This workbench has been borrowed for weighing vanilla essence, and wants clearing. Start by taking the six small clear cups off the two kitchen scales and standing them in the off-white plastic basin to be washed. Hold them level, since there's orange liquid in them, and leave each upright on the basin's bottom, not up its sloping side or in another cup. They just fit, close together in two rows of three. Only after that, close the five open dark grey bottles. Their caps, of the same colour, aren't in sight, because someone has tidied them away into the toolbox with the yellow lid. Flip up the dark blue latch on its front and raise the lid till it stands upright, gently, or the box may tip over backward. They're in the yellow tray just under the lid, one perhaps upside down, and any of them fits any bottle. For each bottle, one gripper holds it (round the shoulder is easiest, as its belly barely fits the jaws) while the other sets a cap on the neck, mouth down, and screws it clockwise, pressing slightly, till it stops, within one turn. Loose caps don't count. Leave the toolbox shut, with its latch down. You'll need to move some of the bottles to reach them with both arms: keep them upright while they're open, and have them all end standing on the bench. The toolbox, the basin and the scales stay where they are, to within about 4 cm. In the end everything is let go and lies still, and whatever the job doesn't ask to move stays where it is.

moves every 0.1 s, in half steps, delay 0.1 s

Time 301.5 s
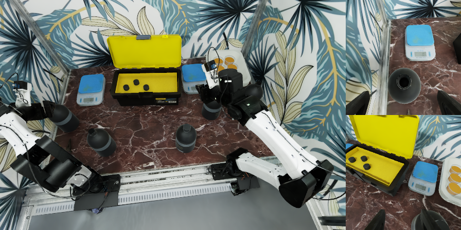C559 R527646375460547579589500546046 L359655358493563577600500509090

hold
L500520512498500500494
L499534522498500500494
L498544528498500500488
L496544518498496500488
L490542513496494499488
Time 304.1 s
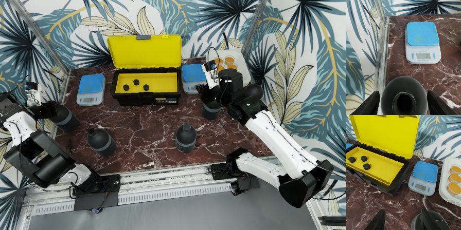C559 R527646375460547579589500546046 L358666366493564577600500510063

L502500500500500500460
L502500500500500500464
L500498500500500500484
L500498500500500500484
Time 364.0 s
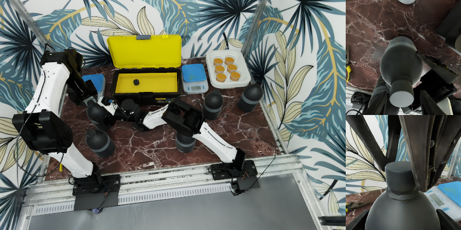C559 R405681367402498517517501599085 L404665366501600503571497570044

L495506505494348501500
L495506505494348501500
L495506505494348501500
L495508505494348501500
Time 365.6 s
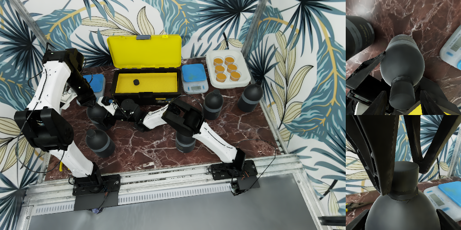C559 R405681367402498517517501599085 L404666365501600501444500583044

hold
hold
hold
hold
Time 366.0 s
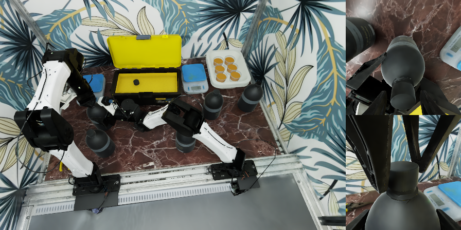C559 R405681367402498517517501599085 L403666365500600501444500583044

L496500497500500500495
L493502495500500500495
L493504495500500500490
L495506495500500500490
L499506496500546500490
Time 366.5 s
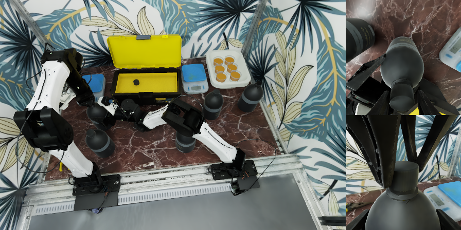C559 R405681367402498517517501599085 L403666364500600500444500583032

L500506500502594502490
L500506500502630502490
L500506502502650502490
L500506500502660502495
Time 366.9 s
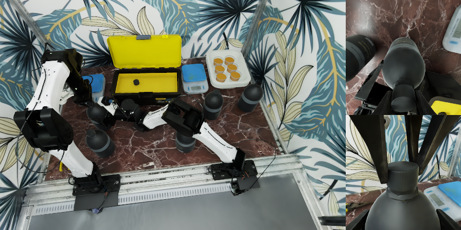C559 R405681367402498517517501599085 L402666365500600500480500598029

L500508500502666502495
L500508500502668502495
L500506500502670502505
L500502498502670502500
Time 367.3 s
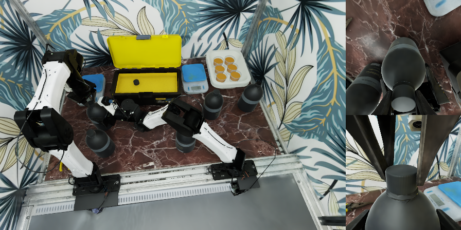C559 R405681367401498517517501599085 L403667366500600500562500579029

L500500500502670502500
L500500498502670502500
L500500498502672502500
L500500498502672502500
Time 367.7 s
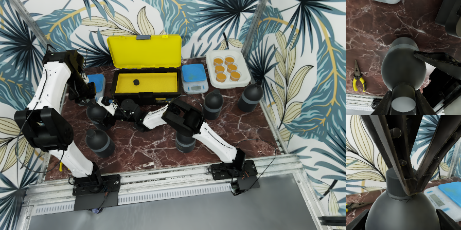C559 R405681367402498517517501599084 L404667367501600500598499520029

L498500498504672503500
L498500498502672502500
R500504500500498498506 L503502496502674500500
L507500495500630500500
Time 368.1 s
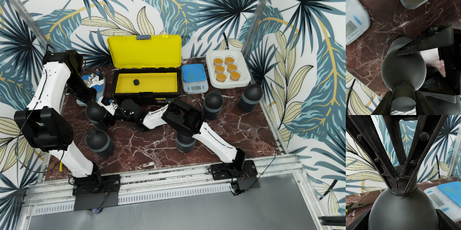C559 R404681367402497518518501598082 L404667367500600501580501440030

L505500493500592500500
R501504496 L505500491500562500500
R499504496 L509500491500538498500
R500504500500500498506 L509500491500524498500
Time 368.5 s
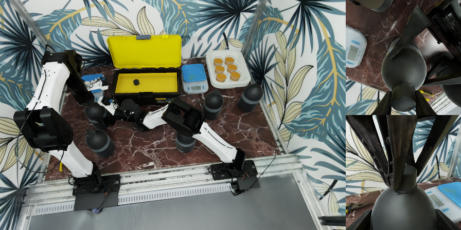C559 R405681367401497517517501599079 L403667367498600501557502418029

L511500491501516496500
L511500491501510496500
L511500491499508496500
R500502500500502498506 L511500491499506496500
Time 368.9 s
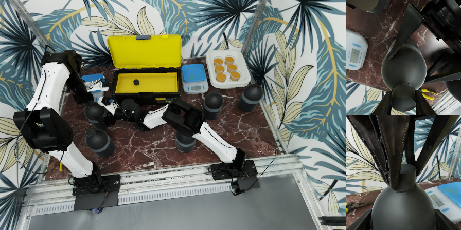C559 R405681367401497517517501599078 L403667367498600502553503415029

L511500493499504496500
L511500493
L511500493
L511500493
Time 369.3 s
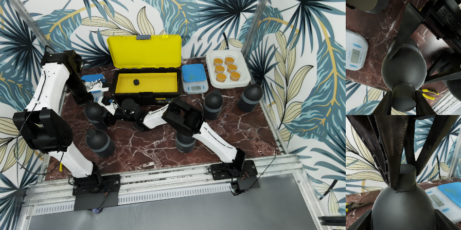C559 R405681367401497516516501599077 L403667366498600502552503415029

R500502500500502498514 L511500493497502496518
R500502500498502498513 L511500493497502496518
R500500500500502500509 L507500495498498498512
R500486500501502506500 L495500505504492501500
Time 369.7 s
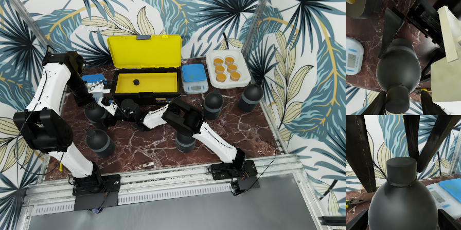C559 R405684367401502516516502599089 L406667364501600499547499412046

R500480500503502508500 L489500509504490503500
R500480500503500508500 L489500511504490503500
R500480500503500508500 L491500511504492503500
R500482502503502506500 L491500511504494503500
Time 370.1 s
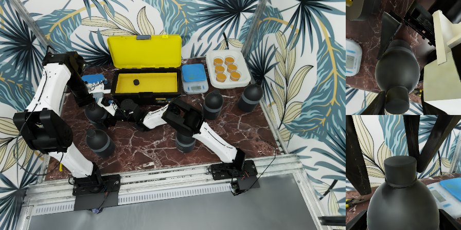C559 R405683367401501516516501599089 L406667364501600499548499412047

R518464500 L491500511504496503500
R536446499 L492500511
R555424499 L493500509
R544412504501500506500 L495500507
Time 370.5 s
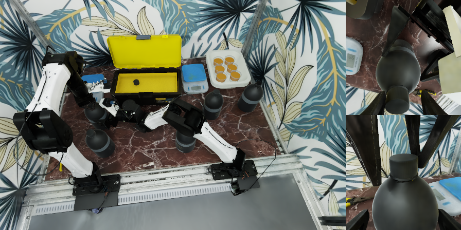C559 R407683365401502516516502599089 L405667365501600500550500413047

R553382509503504508500 L495464507510500503500
R567382511501506504500 L497428506518500504500
R579396514500508500500 L497432504516470502500
R574398518500510500500 L499454494508440499500
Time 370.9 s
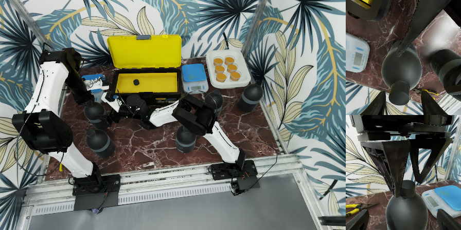C559 R416665364402497518518500598089 L405661368500600508552507415047

R566412519498510498500 L500482486501414494500
R547454514495506493500 L499492490501430496500
R547464514495508491500 L518480514507450493500
R552464517493510489500 L536468533513468492500
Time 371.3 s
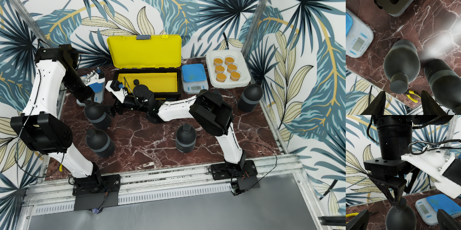C559 R424650365402493520520499598089 L404659367500600508578505437047

R562452516493510491500 L552460551518476488500
R552450517497510494500 L547476542511486489500
R552444517497510496500 L551490541508486487500
R554450515495510493500 L557494542508486485500
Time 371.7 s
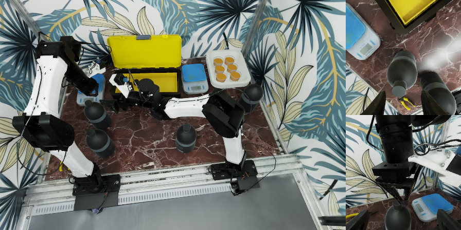C559 R430641366403494524524500597089 L411653373503599516584507445047

R562450516495510491500 L566488551512484483500
R553462515495510493500 L555490543512488487500
R554456515495510493500 L557494546514488488500
R555460513495510491500 L560498550516486488500
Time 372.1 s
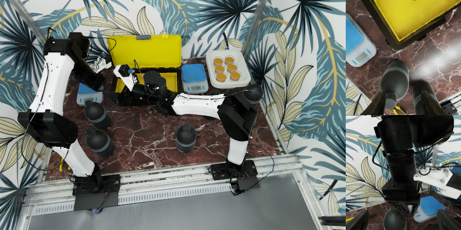C559 R437631367404493527527500596089 L419652378508598520587503451047

R563454514493510491500 L573500560518486486500
R553460515495510493500 L558498552515488490500
R559456514497510494500 L553506557515490490500
R563458514495512493500 L552512565515488490500
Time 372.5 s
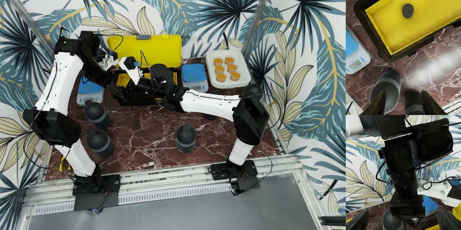C559 R444624367405495530530500595089 L428652382511596525590501456047

R575448516495512493500 L559518574517490490500
R561454512497510496500 L548516563513492494500
R569460509498512498500 L544522566513494496500
R577472510497512496500 L537524571513494496500
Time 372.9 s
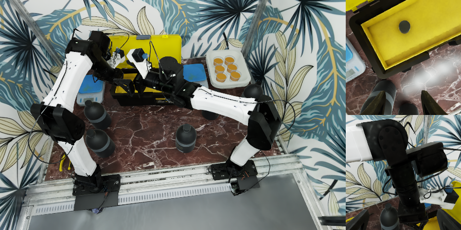C559 R452618368406496534534500594089 L434656388513595528591500459047

R593476512497516496500 L540532580515496496500
R575488512497512496500 L530524564512498498500
R574504508495512493500 L532528565510500499500
R575522510493512493500 L531528569512500500500
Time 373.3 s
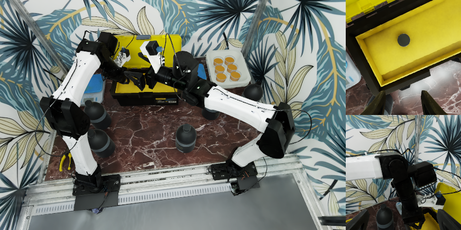C559 R464610369409493540540500592089 L439662396514595529592498462047

R591534512491514491500 L534538581512500500500
R572522507495510493500 L526534562508500501500
R572512501497510496500 L526534564508500501500
R575516500497510496500 L528532566510500501500
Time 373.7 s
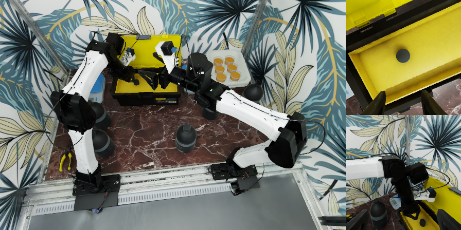C559 R476612371412494548548500588089 L442668404515594529593498462047

R589528501493512493500 L532538577510502501500
R568522503495508495500 L528534560508502501500
R567520499495506495500 L519522539508502503500
R571526499493506495500 L510506519506500503500
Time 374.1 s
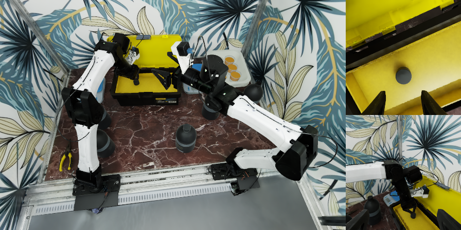C559 R487612372415494553553500585089 L445673412515594531592498462047

R587534501493510493500 L508494517508500501500
R565526498493506495500 L508496517508502501500
R561522494495504495500 L508496517508502501500
R567528497493504495500 L508498515508502501500
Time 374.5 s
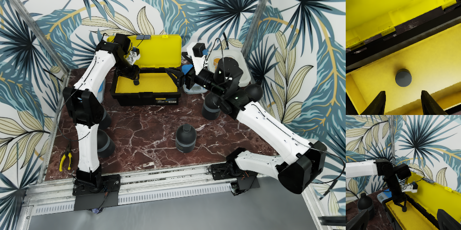C559 R500613373419494559559499581089 L446674413515594532593498462047

R583538499491508495500 L507500511
R561530496491504495500 L503502506
R556526491490502497500 L500504502
R561530494490502497500 L498506500
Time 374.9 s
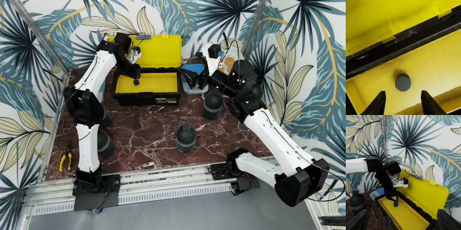C559 R512614374423494564564498577089 L447673414515593535592500462047

R581536496488506496500 L498506498
R557530493490504497500 L499506496
R552528489490500499500 L499506496
R556530491488500498500 L499506496
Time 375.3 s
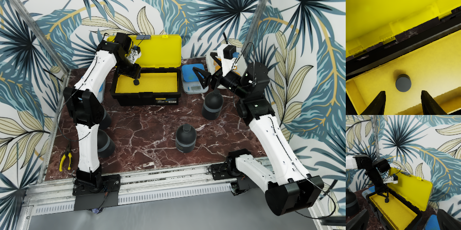C559 R524615375428494569569497572089 L447673414515593535592500462047

R579536496488506498500 L498506498
R553530493488502500500 L498504498
R546528488488496500500 L498504498
R552528489490496503500 L500504498
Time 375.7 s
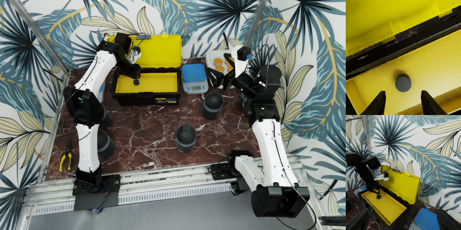C559 R536617376433495574574497567089 L447673414515593535592500462047

R577528494490504503500
R552524491492500503500
R544522488494498501500
R548524488496498501500
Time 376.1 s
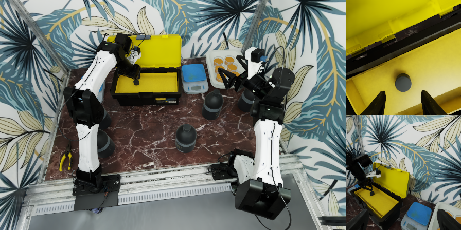C559 R547619376438496578578498562089 L447673414515593534592500462047

R573530493494506501500
R551526497494504503500
R545534498494502503500
R547544498496506503500
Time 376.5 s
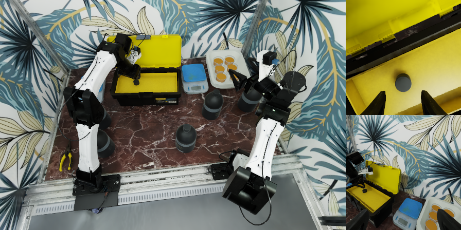C559 R558622376442497581581498558089 L447673414515593534592500462047

R566552501496514503500
R550542503495510505500
R544544504497510504500
R544550504500514502500
